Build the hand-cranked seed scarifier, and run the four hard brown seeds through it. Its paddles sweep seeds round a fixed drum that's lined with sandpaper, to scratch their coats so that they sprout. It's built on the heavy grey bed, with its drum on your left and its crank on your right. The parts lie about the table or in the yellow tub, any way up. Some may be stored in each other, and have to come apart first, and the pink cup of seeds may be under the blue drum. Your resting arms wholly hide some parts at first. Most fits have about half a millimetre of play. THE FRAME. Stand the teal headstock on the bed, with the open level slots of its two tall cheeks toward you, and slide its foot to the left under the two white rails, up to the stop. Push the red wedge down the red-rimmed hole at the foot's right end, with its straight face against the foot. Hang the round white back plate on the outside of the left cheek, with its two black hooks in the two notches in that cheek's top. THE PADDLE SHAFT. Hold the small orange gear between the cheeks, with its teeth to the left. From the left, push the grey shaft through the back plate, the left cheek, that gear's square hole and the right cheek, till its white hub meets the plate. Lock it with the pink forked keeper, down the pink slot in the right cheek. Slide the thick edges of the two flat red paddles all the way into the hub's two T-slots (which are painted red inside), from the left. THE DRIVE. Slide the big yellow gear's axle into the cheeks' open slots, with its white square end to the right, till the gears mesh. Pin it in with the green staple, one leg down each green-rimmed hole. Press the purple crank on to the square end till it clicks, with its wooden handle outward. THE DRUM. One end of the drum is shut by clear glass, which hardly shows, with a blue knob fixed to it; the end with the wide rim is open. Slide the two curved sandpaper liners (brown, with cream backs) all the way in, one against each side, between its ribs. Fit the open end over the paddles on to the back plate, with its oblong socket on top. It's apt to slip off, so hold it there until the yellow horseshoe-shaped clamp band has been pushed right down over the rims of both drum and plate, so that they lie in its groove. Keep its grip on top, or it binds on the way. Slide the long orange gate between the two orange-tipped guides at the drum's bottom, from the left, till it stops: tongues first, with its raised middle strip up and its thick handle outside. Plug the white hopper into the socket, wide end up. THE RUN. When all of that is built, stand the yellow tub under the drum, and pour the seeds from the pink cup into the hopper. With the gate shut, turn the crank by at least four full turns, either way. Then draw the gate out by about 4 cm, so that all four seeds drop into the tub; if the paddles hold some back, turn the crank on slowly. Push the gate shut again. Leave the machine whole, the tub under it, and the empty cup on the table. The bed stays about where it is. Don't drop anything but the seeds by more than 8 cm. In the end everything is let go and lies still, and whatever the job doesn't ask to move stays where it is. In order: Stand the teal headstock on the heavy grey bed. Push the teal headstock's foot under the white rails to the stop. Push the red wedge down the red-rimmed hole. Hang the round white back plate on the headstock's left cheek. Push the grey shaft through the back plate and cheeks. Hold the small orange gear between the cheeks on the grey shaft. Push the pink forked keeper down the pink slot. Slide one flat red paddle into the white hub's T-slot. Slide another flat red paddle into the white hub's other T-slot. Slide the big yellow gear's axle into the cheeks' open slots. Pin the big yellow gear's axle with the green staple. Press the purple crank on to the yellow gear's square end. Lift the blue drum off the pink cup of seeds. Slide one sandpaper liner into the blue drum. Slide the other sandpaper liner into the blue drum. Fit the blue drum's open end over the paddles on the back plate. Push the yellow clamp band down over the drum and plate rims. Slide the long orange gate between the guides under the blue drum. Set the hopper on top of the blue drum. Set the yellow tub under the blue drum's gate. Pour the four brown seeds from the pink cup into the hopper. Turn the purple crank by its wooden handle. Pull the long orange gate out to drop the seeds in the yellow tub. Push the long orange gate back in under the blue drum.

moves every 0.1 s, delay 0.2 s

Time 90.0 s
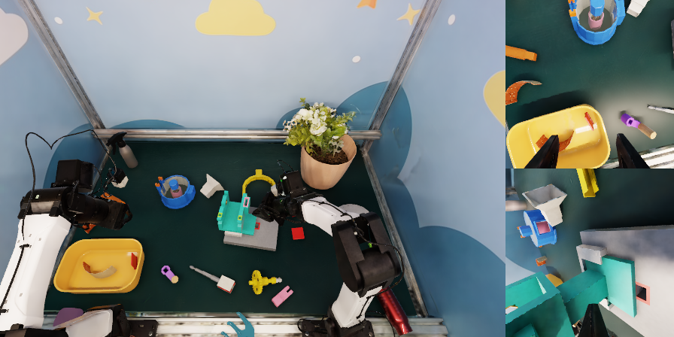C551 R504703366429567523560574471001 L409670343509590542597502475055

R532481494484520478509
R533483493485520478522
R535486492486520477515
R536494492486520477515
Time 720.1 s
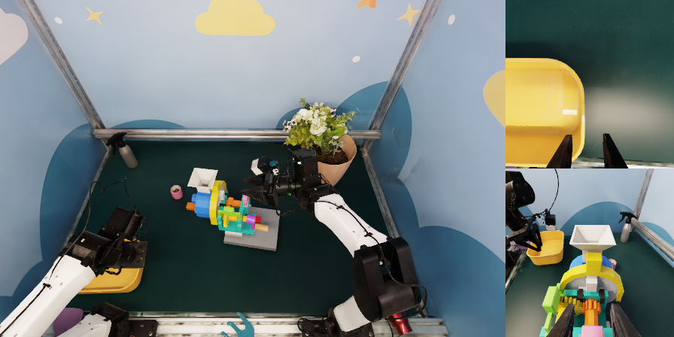C551 R496662363404523515515498599037 L418696324493594533600506504030

L493514485491500504500
L493512487492500504500
L495508491495499503500
L496503495497499502500
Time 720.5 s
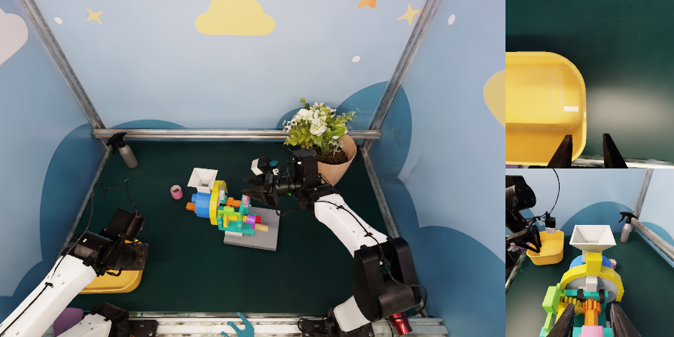C551 R496662363404523515515498599037 L417698322492595530600508503030

L497501498
L498500500
hold
hold
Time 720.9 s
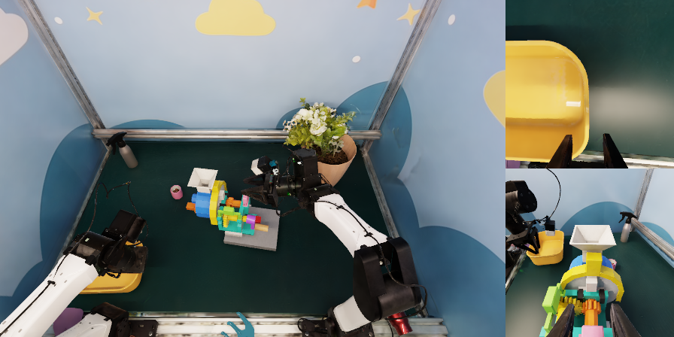C551 R496662363404523515515498599037 L416700320490596526600509503030

hold
hold
hold
hold
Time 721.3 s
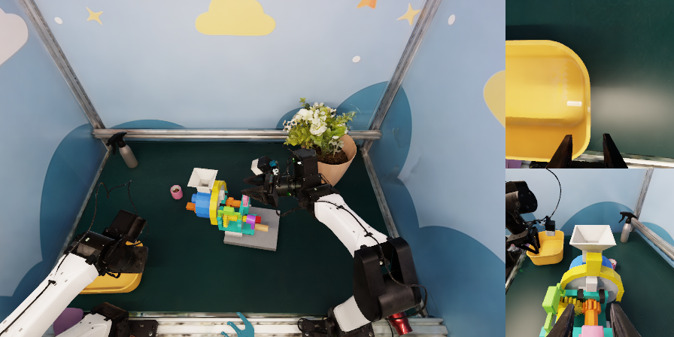C551 R496662363404523515515498599037 L416700320490596526599510503030

L500508504
L499517507
L499517506
L500517508502501499500
L502513510504502498500
L502515510503502498500
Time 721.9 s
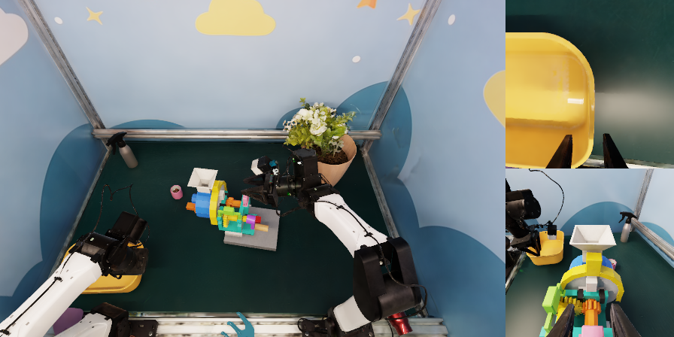C551 R496662363404523515515498599037 L415704320488597523599511504030

L502513509503502498500
L503509508503502498500
L503508507502502498500
L504508507502502498500
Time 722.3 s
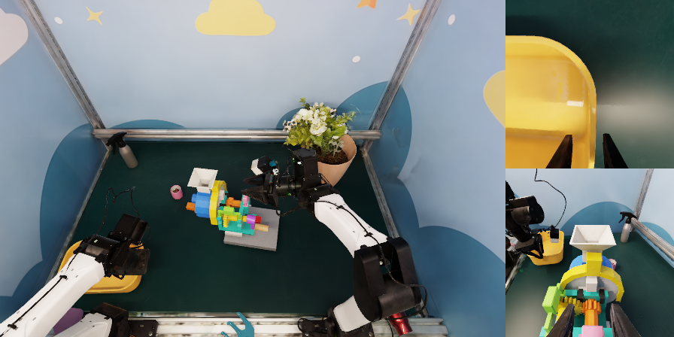C551 R496662363404523515515498599037 L414708321488596524599511505030

L503509506
L503510505
L503508505
L503506505501502498500
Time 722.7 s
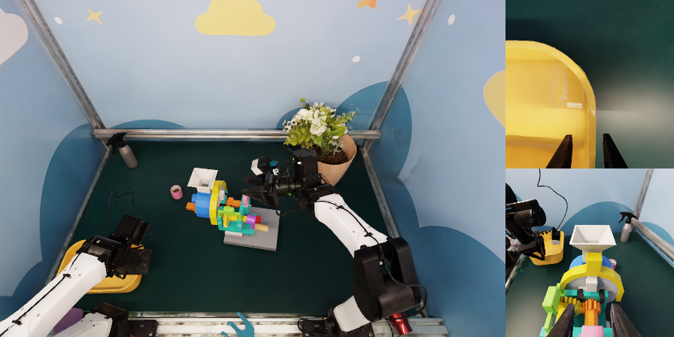C551 R496662363404523515515498599037 L414711323488596525599511505030

L504503504501502498500
L504502503
L504502502
L504502501
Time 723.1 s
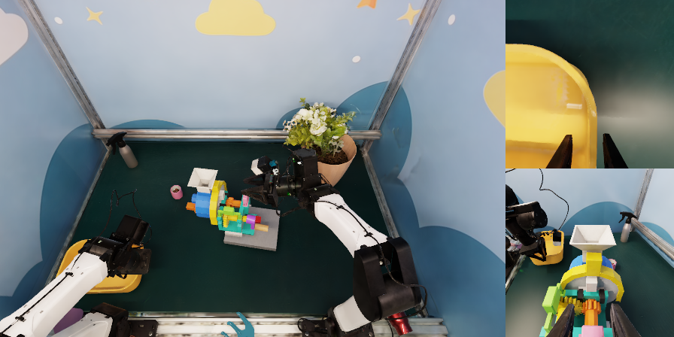C551 R496662363404523515515498599037 L414712323488596526599511505030

L503502501
L502501500
hold
hold
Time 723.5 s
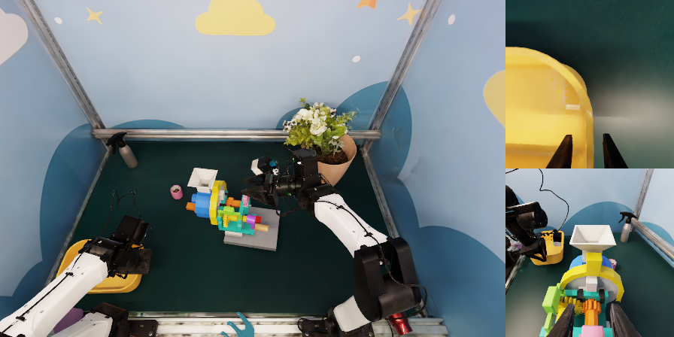C551 R496662363404523515515498599037 L414713324489596526599510504030

hold
hold
L500500500500500500469
L500500500500500500470
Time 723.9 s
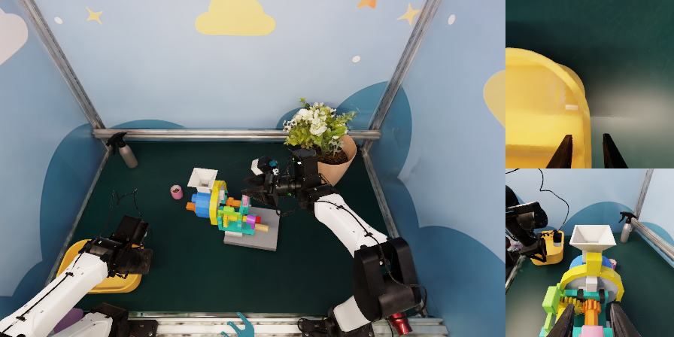C551 R496662363404523515515498599037 L415713324490596526600509503030

L500500500500500500489
L502500499500499499495
L502500500500499499495
L502500500500499499495
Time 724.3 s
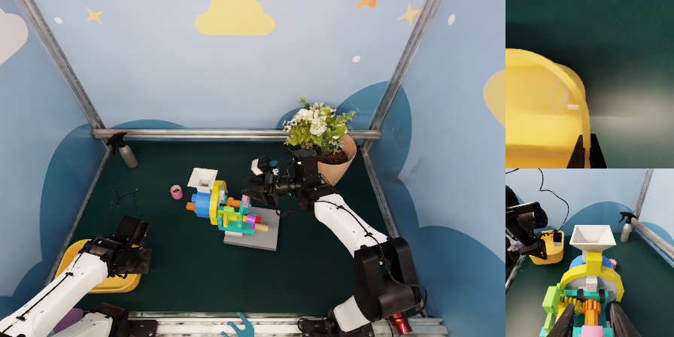C551 R496662363404523515515498599037 L414713324489596527599511503006

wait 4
L503494502500500499495
L504488504501501500495
L505483505
L506479507
L505483506
L502488505
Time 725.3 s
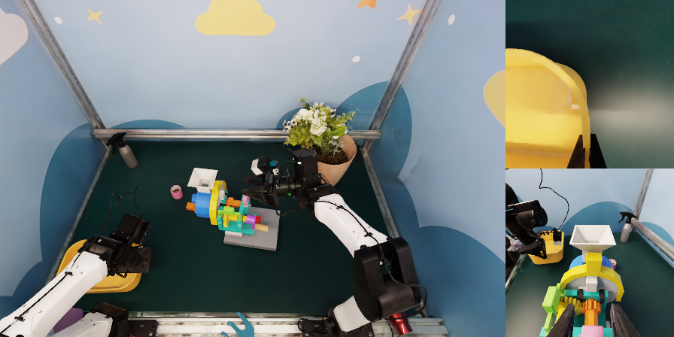C551 R496662363404523515515498599037 L414711324489596527599511504005

L500492503
L499492504
L499492504501502502495
L499492504501502502495
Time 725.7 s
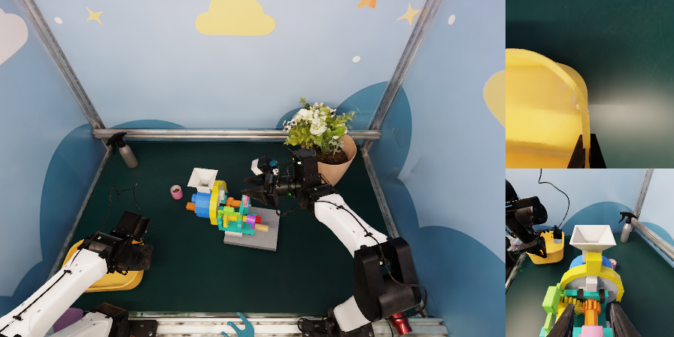C551 R496662363404523515515498599037 L416709325491596527600509504005

L499494504501502502495
L497496503501502503495
L497498501501501503495
L497498501501501503495
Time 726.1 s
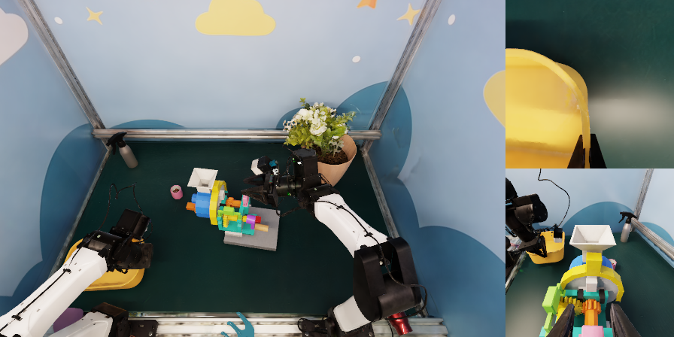C551 R496662363404523515515498599037 L417707326492596527600508504005

L497498501
L496498502
L497499502
L498499501
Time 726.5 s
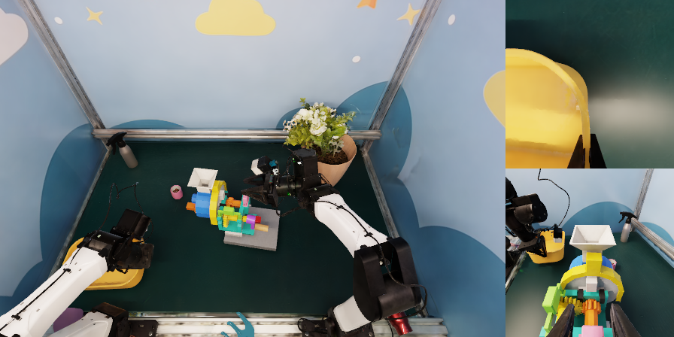C551 R496662363404523515515498599037 L417707326491596527600509503005

hold
hold
hold
hold
